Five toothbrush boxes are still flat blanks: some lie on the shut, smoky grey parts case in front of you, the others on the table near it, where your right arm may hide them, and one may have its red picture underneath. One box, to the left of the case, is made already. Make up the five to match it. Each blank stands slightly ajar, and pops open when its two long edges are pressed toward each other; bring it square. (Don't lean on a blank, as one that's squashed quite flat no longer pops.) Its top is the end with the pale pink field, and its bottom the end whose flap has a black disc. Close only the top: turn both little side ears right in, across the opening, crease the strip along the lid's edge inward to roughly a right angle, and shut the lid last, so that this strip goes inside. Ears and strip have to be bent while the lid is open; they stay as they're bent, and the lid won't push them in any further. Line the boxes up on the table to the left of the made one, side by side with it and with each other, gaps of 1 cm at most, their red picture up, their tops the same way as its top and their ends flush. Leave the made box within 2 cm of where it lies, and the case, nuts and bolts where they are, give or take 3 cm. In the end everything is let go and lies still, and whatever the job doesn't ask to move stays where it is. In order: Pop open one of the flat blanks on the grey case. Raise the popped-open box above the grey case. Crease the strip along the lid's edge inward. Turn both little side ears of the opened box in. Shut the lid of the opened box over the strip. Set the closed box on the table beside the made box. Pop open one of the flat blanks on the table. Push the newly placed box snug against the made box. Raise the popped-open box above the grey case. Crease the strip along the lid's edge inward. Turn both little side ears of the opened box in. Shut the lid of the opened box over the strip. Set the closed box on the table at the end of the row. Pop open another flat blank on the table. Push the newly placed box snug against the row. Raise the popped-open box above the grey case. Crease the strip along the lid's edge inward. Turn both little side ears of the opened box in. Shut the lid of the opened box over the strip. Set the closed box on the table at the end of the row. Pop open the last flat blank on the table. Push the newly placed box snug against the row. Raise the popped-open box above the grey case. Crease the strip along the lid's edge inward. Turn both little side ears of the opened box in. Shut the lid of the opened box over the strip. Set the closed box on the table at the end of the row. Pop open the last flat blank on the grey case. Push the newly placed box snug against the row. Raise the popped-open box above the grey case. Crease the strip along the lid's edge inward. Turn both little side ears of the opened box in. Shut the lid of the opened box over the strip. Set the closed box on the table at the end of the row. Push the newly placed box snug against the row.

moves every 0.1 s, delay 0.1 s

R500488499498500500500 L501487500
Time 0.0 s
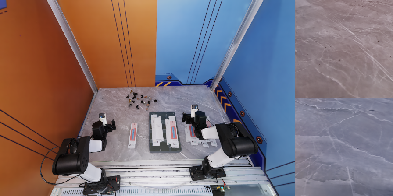C547 R576695384500544590600502499096 L417694371488539591599506511095

R499477499496501500500 L502474499
R493458493493501500500 L514457495497502500500
R488445489490502500500 L525446492496504499500
R481458476486502500500 L536462486491506499500
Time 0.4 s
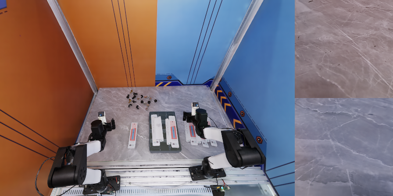C547 R575686384500546589600502500096 L419685371490539592599506509095

R480481465482503500500 L536488479485505498500
R481501457478504499500 L534510475480503499500
R482508455479506499500 L533514475480502499500
R482500457484507499500 L532504477484502499500
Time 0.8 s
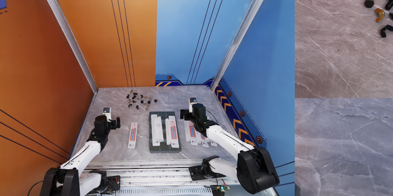C547 R565676376497556583600502502096 L433677366499547588600505498095

R482495458487507499500 L532497478487502499500
R493494471492508499500 L518495485492500500500
R494493473493508499500 L519495485492500500500
R491492471493508499500 L522494484491500500500
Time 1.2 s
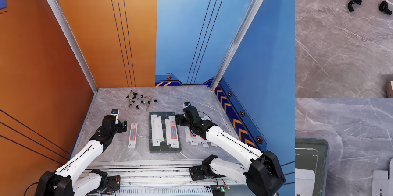C547 R557676364498567574600501501096 L445679360505559581599504491095

R483488466493507500500 L530490483491501499500
R489487475496507501500 L522490488494500499500
R493490475495508500500 L519495487493499499500
R491493472493509499500 L522499485491500500500
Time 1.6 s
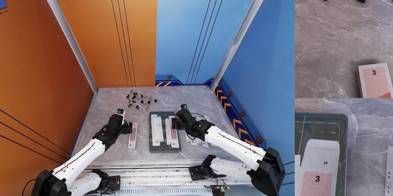C547 R549675355499572569600501501096 L455677355510565576599502485095

R483491466492507499500 L530496483490502500500
R490492475495507499500 L522494488493501500500
R496498477495508499500 L514495491494499500500
R498502479495509498500 L509497492494498501500
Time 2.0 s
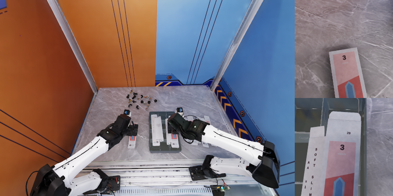C547 R542674347499577563600501500096 L464676350515571569598500479095

R494501479496507498500 L510496493495498501500
R492499482497506499500 L511494494496499500500
R497497487498506499500 L507494496
R499497491499506499500 L503495498
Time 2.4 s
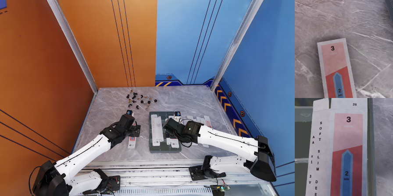C547 R538676340502581558600500497096 L468677347515575564598499478095

R500498493500505499500 L500495500
R500499494500504499500 L498495502
R500499495500504499500 L498494503
R500499496500503499500 L498494503
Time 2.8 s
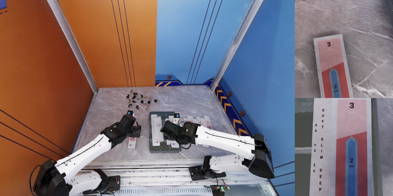C547 R537678337503583556600500494096 L469677346515576563598498479095

R499499495 L498494503
R499498496 L499494503
R500498497 L499496502
R503497499
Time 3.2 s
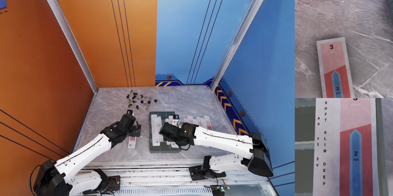C547 R536679335503583555600500494096 L468676347514575564598499480095

R503496500
R504496500
R504496500
R503496501
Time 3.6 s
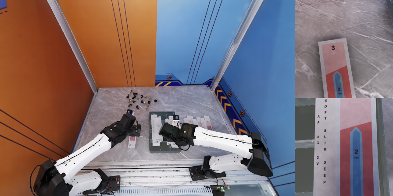C547 R536679335504584555600500493096 L468675347513575565598499481095

R502496502
R501496502
R500497501
hold
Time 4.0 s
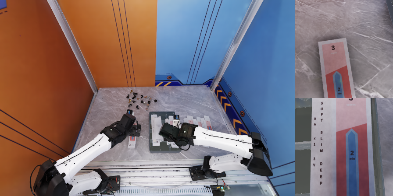C547 R536678335505583556600499492096 L468675347513575565598499481095

hold
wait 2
R499508504
R499514509
R499521513499499500500
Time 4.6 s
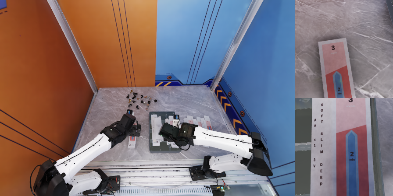C547 R536678336505583556600499492096 L468675347513575565598499481095

R500526514
R499528513499496499500
R496527511499495501500
R495521507498495501500
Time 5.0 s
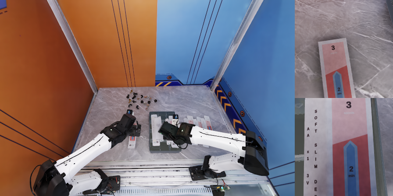C547 R537684340507582557600498491096 L468675347513575565598499481095

R494518504498496502500
R494517502498496502500
R497519500498497501500
R499520499497497501500
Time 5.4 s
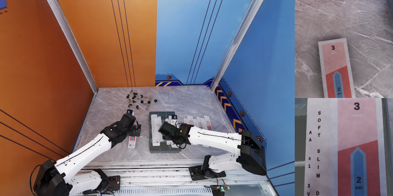C547 R536688342506582557600498493096 L468675347513575565598499481095

R499518499497498501500
R499517499498498501500
R499517498498498501500
R500517498498498501500
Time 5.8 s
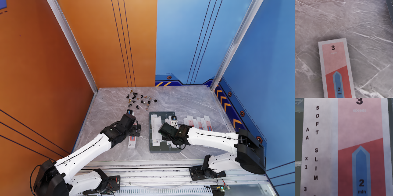C547 R536691342505582557600499493096 L468675347513575565598499481095

R500514498497498500500
R499511498498498501500
R499509498498498500500
R500508497498498501500
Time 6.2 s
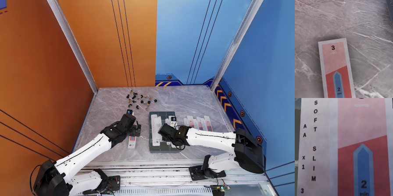C547 R536693342505582557600499493096 L468675347513575565598499481095

R501508497497498500500
R501508497497498500500
R501507497497498500500
R501505498
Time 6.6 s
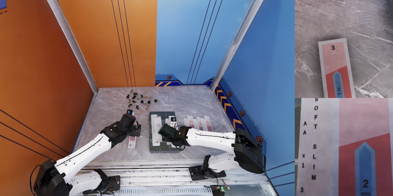C547 R536694342504582556600499494096 L468675347513575565598499481095

R500503499
R501502499
R501502498
R502501498
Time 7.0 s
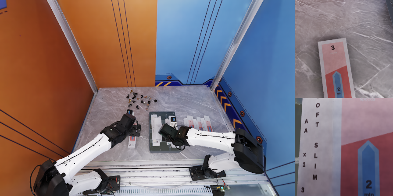C547 R535695342503583556600500494096 L468675347513575565598499481095

R502501498
R502501498
R502501498
R502501498
R502501498
R502501498
R502501499
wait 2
R497500498500500499460
R493499498500500499460
R489497495500500499471
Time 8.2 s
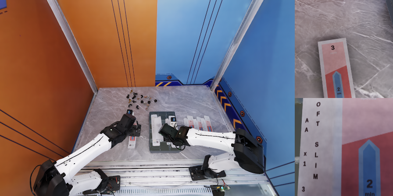C547 R535694342503583556600500495074 L468675347513575565598499481095

R487497493500501500480
R492504492498502499490
R492496495
R490489498501503503500
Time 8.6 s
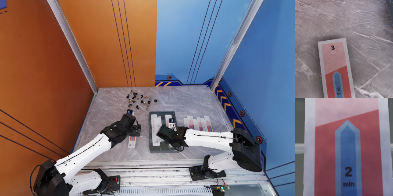C547 R533695340504583555600497497049 L468675347513575565598499481095

R490489501501502503500
R490491504502502503500
R490493508503503504500
R489495510504503504500
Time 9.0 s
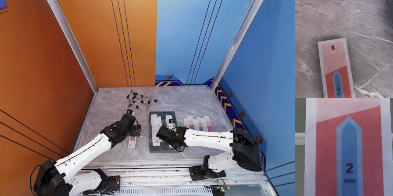C547 R534694338506585553600495497049 L468675347513575565598499481095

R489497511504503504500
R489500512504502504500
R490500510503502504500
R492499509503502504500
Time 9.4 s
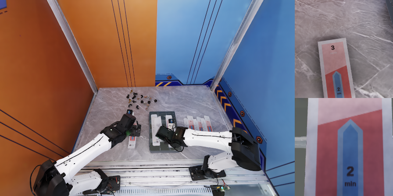C547 R533694339505584554600496496049 L468675347513575565598499481095

R493499506502501503500
R493499506502501502500
R494499506502501502500
R494499506502501502500
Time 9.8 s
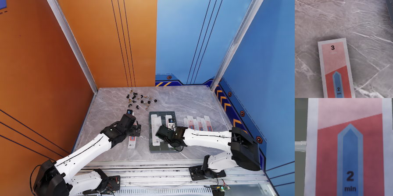C547 R532695339505584554600497496049 L468675347513575565598499481095

R494499505
R496499503
R497499502
hold
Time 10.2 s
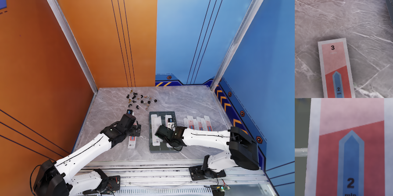C547 R531695341504583555600499495049 L468675347513575565598499481095

hold
hold
hold
R500499500500500500486 L501495498500502499500
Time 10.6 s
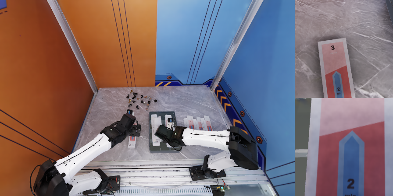C547 R531695341504583555600499495049 L468675347513575565598499481095

R500499500500500500486 L501490495501503497500
R500499500500500500488 L502483492501505495500
R500499500500500500488 L502476490502507494500
R500490500501499500488 L502473488502508493500
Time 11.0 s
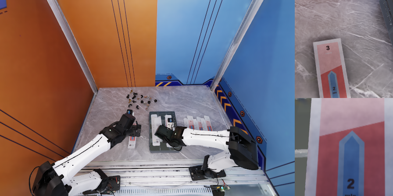C547 R531695341504583555600499495048 L469673346518574564597496478095

R500480500502498499490 L501473487502508494500
R499466501505494499490 L500475487501508494500
R497453503508490499490 L499477487501507494500
R498458504509491500490 L499484490500506496500
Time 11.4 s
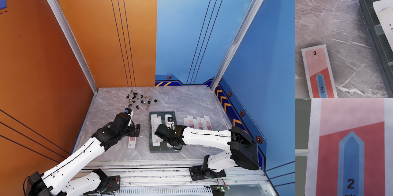C547 R531691341504583555600497497048 L471665343528570565595489471095

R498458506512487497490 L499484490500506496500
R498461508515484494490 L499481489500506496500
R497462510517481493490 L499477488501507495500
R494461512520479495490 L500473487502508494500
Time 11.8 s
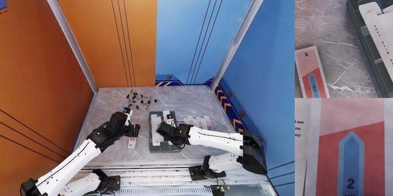C547 R530682341499580561599494510048 L472660341536568564592484465095

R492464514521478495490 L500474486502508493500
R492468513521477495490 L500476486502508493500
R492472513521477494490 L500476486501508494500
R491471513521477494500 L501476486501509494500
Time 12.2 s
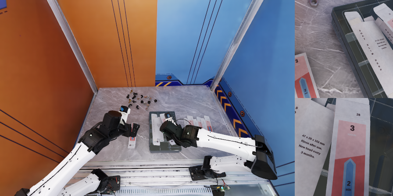C547 R529674343488571570594485531036 L472653338544564563589478459095

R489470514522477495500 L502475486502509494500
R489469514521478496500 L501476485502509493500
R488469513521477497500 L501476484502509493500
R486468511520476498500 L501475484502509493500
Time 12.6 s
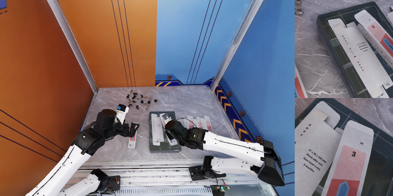C547 R528669347478561576584472547036 L473645336553559561584473453095

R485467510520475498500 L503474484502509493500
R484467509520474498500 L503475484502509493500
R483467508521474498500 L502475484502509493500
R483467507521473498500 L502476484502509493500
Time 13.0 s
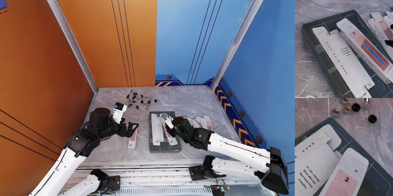C547 R527663350465552578570460559036 L474638333562553558578468447095

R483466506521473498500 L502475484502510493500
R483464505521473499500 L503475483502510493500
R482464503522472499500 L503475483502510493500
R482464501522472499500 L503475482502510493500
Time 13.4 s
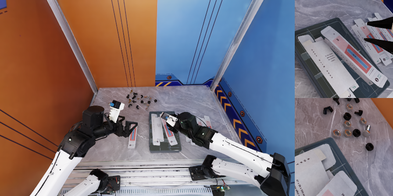C547 R525658354451545575553447566036 L475630330569547555572463441095

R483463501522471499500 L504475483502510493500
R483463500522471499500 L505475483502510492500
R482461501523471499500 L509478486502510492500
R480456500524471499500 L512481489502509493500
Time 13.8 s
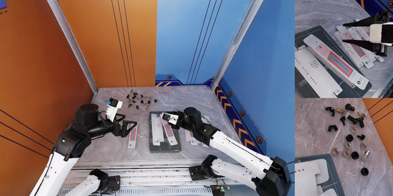C547 R523655356437540567534437570036 L476623327577541550564459435095

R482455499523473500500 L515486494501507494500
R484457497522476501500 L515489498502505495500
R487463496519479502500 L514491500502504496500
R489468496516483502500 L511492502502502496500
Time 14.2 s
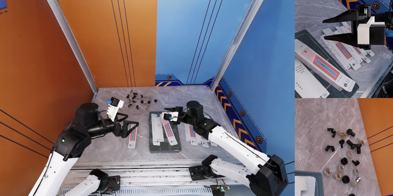C547 R520649358425535557516427566036 L480620325581537545558457431095

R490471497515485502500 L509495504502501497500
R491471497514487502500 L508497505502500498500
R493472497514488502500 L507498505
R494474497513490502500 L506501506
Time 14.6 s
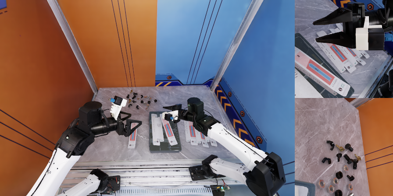C547 R519646358419532550507422562036 L483619326583535543556456429095

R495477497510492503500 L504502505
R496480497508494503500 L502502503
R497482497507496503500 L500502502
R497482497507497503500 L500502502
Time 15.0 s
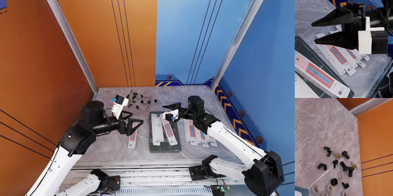C547 R518644358417531546503420559036 L484619327583535544556457429095

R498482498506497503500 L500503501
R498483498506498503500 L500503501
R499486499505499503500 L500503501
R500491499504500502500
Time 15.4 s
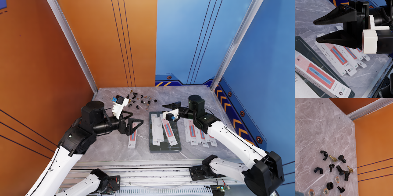C547 R517642358416528545503418557036 L484620327583535544556456430095

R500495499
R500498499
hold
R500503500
